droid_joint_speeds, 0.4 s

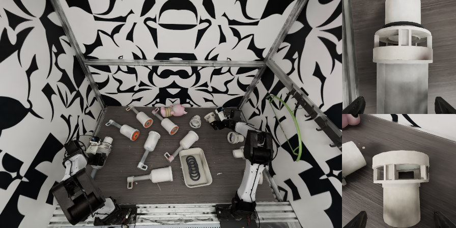R joints -9 125 86 -11 -27 -24, 551 -321 55, 64 35 -69, 44 -90 -4, 80. L joints 38 85 48 -29 20 44, 290 457 71, 50 -4 -86, -17 -98 -5, 82. Camera -91 66 900, 65 -5 -76, -3 -100 4

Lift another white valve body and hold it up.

[0.02, 0.16, 0.04, 0.14, 0.02, 0.01, 0.09, -0.36, -0.10, 0.24, -0.22, -0.33, -0.75, 0.06]
